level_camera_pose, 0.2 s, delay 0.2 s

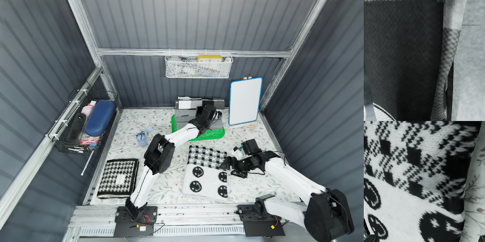R 251 779 322, -56 82 10, 81 57 -16, 81. L 118 646 662, -4 28 96, -3 96 -28, 9. Camera 864, 1 76 65, 100 -1 0
R563695330444582510581557484081 L530661416496528596497596472009

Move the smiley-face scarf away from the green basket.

R560703334443581513580559485080 L529666402492545589501589455000
